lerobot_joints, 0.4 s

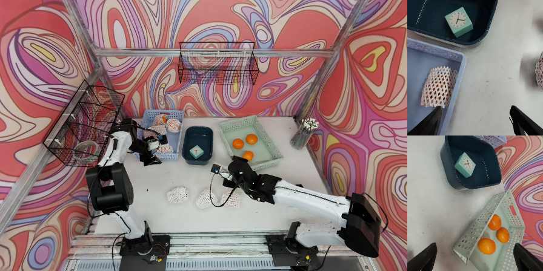R joints 53 76 49 -16 28 -36, 277 -55 165, 77 26 -59, 64 -34 69, 86. L joints 9 101 84 -67 31 86, 358 279 146, 19 -49 -85, -97 -24 -8, 82. Camera -130 63 885, 63 0 -77, -1 -100 0
{"right_j1.pos": 53.5, "right_j2.pos": 75.6, "right_j3.pos": 48.8, "right_j4.pos": -15.7, "right_j5.pos": 28.1, "right_j6.pos": -35.7, "right_grip.pos": 95, "left_j1.pos": 8.8, "left_j2.pos": 100.8, "left_j3.pos": 84.1, "left_j4.pos": -66.6, "left_j5.pos": 31.2, "left_j6.pos": 86.0, "left_grip.pos": 90}

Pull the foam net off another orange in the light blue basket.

{"right_j1.pos": 69.7, "right_j2.pos": 80.2, "right_j3.pos": 42.3, "right_j4.pos": 22.0, "right_j5.pos": 51.8, "right_j6.pos": -39.1, "right_grip.pos": 95, "left_j1.pos": 5.8, "left_j2.pos": 121.4, "left_j3.pos": 111.7, "left_j4.pos": -61.2, "left_j5.pos": 12.6, "left_j6.pos": 76.8, "left_grip.pos": 92}
